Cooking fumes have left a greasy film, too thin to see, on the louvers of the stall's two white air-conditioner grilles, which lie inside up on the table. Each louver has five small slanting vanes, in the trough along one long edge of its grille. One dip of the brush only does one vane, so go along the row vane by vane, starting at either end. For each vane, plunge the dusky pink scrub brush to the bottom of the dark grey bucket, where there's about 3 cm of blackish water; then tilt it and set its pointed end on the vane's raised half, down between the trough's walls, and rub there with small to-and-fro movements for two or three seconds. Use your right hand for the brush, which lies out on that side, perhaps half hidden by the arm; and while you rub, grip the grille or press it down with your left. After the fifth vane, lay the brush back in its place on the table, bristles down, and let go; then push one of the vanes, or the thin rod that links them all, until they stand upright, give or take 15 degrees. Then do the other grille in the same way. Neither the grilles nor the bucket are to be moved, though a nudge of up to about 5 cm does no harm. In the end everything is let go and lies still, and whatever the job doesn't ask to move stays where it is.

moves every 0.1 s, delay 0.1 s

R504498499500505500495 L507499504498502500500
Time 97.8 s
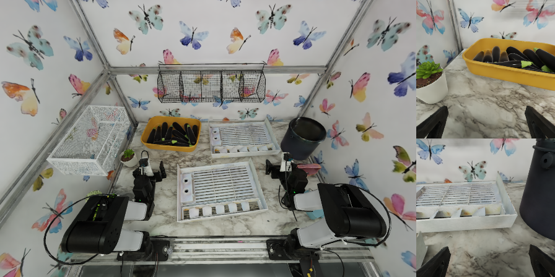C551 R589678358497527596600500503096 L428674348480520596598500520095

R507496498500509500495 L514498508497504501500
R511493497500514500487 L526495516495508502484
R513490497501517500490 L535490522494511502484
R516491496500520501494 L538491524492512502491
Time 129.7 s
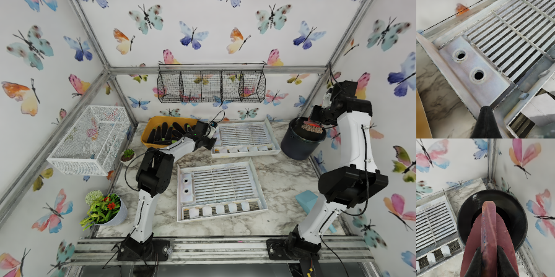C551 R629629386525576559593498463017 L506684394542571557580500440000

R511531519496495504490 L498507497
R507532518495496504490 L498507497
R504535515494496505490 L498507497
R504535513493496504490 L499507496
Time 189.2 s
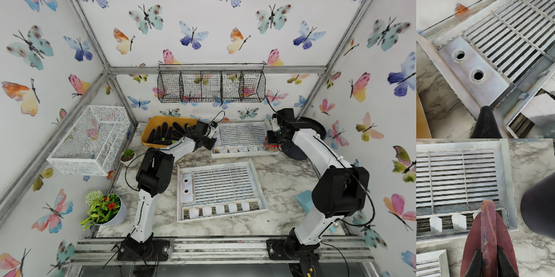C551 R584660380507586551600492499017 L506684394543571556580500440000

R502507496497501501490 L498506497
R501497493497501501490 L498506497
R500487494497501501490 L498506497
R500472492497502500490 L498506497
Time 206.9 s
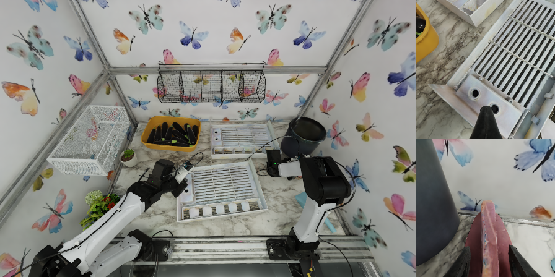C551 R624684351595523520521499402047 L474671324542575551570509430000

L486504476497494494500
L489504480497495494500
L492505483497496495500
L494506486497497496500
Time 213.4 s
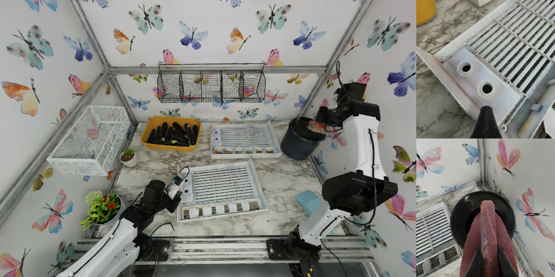C551 R630624381528573562592498461017 L468684315544569557579500438000

R502487521506493500490 L496508495496500503500
R502488521506493500490 L496508495496500503500
R502487519506494500490 L496508495496499502500
R501488516507496499490 L496508495496499502500
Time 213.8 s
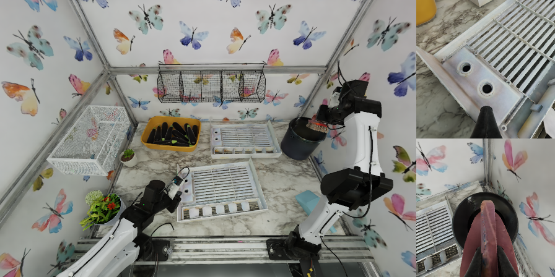C551 R631623383525575562594499465017 L468684315544569557579500438000

R500488514507497499490 L496508495496500502500
R500488514507497499490 L496508495496500502500
R500488514508497499490 L496508495496500502500
R501487515508498498490 L496508495496500502500
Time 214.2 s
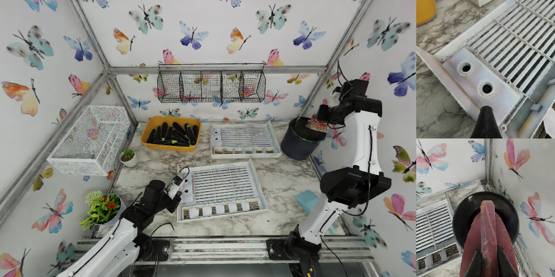C551 R630624383523575562594499466017 L468684315544569557579500438000

R501488514508498498490 L496508495496499502500
R502488513507499498490 L496508495496499502500
R502490511506499498490 L496508495496500502500
R502493508504500499490 L496508495497500503500
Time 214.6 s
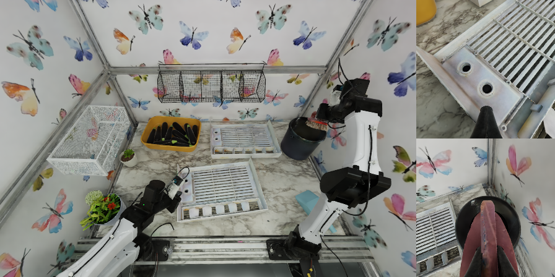C551 R630622385523572565594500467017 L468684315544569557579500438000

R501496504 L496508495496500503500
L496508495496499502500
L496508495496499502500
L496508495496500502500
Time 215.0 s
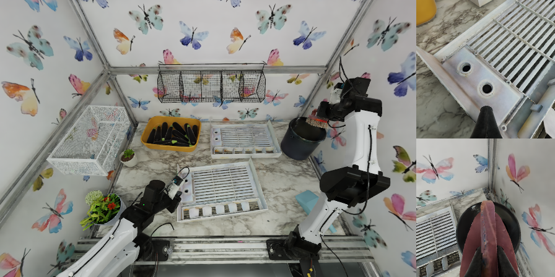C551 R631621387523570567594500467017 L468684315544569557579500438000

L496508495496500503500
R501508501498500501490 L496508495496500503500
R501517503495500502490 L496508495496499502500
R502531506492500503490 L496508495496499502500
R502543508489500504490 L496508495496500502500
R502550506486500505490 L496508495496500503500
R501552505486500505490 L496508495497500503500
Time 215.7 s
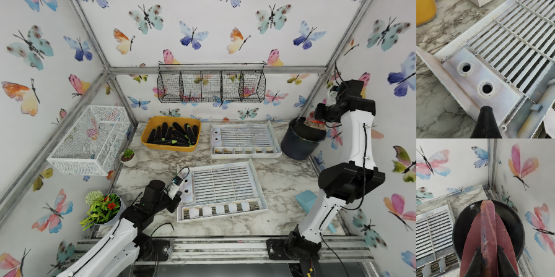C551 R632630391522575562594500467017 L468684315544569557579500438000

R501551503486500505490 L496508495496500502500
R500548501487500505490 L496508495496499502500
R500548500487500505490 L496508495496499502500
R500549500488500504490 L496508495496500502500
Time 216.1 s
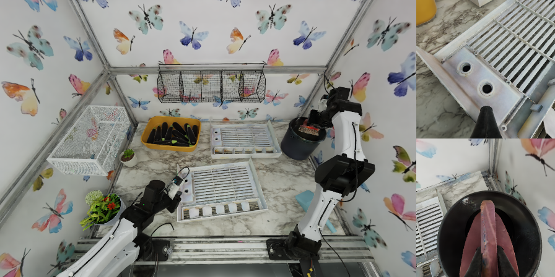C551 R633644394519582554594500467017 L468684315544569557579500438000

R500549499488500504490 L496508495497500503500
R499547499488500504490 L496508495496500503500
R500546499489500504490 L496508495496500502500
R499540497490500504490 L496508495496499502500
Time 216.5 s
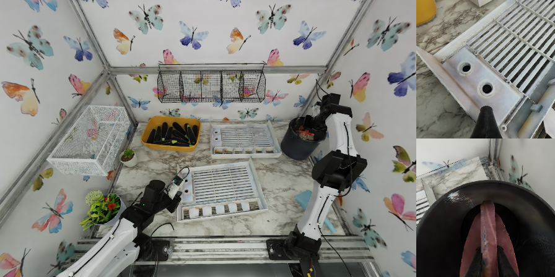C551 R634657396516587547594500467017 L468684315544569557579500438000

R499526495492500503490 L496508495496499502500
R498513494495500502490 L496508495496500502500
R498512495495500502490 L496508495496500503500
R498515494494500502490 L496508495496500503500
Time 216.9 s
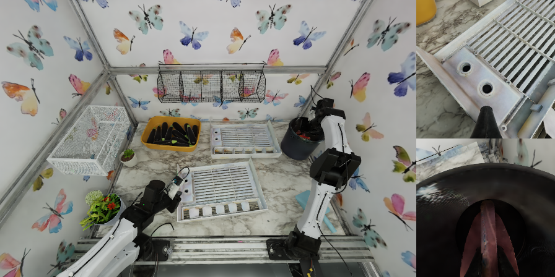C551 R634665397515589543595500467017 L468684315544569557579500438000

R497516494494500502490 L496508495496499502500
R497518492493500502490 L496508495496499502500
R497518492494500502490 L496508495496500503500
R497515491494500502490 L496508495497500503500
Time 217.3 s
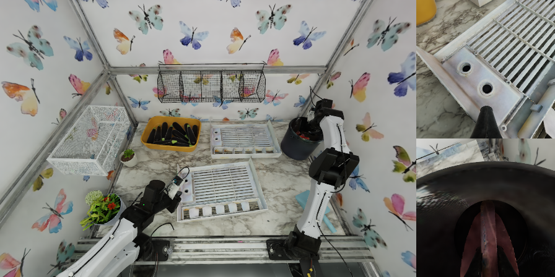C551 R634667398515590542595500467017 L468684315544569557579500438000

R497513491494500502490 L496508495497500503500
R497513491494500502490 L496508495496500502500
R497506490495500502490 L496508495496499502500
R496498489496500501490 L496508495496499502500
